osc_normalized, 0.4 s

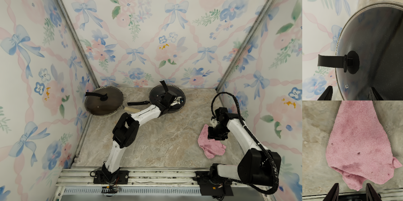R 209 -328 101, -1 0 -100, -14 -99 1, 41. L 486 -52 166, 82 -21 -52, -56 -20 -80, 54. Camera -118 78 882, 63 -1 -77, 1 -100 1

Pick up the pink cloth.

[0.000, 0.000, 0.000, 0.000, 0.000, 0.000, 0.13, 0.002, -0.002, 0.000, 0.000, 0.000, 0.000, -0.16]
